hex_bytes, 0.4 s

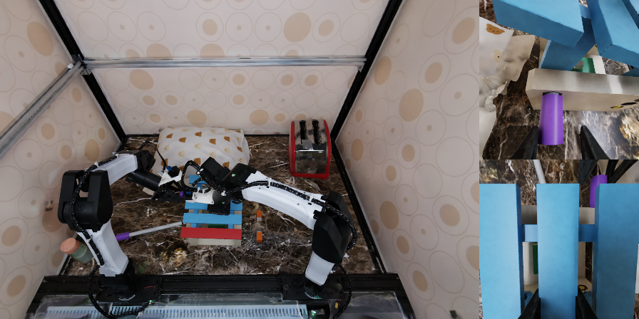R -87 687 374, -34 92 20, 3 -20 98, 32. L -228 747 451, 79 60 -12, -3 -16 -99, 40. Camera 866, 0 76 64, 100 0 0

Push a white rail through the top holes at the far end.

81F7DC8098348257CCC6058E96F71F8DA72275C93F
